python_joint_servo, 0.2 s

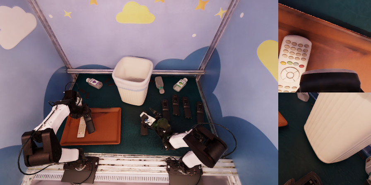R joints 42 86 14 62 8 -33, 290 -84 125, 82 53 -21, 55 -63 55, 77. L joints 11 79 53 -45 9 -15, 294 335 109, 35 -9 -93, 37 -90 23, 50. Camera -123 -55 895, 61 3 -79, 4 -100 -1
right.servo_j([0.732, 1.504, 0.239, 1.074, 0.143, -0.574])
right.gripper.move(0.077)
left.servo_j([0.198, 1.375, 0.920, -0.779, 0.165, -0.266])
left.gripper.move(0.050)

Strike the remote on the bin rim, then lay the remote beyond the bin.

right.servo_j([0.757, 1.503, 0.326, 1.174, 0.015, -0.757])
right.gripper.move(0.078)
left.servo_j([0.060, 1.234, 0.881, -0.659, 0.101, -0.597])
left.gripper.move(0.007)
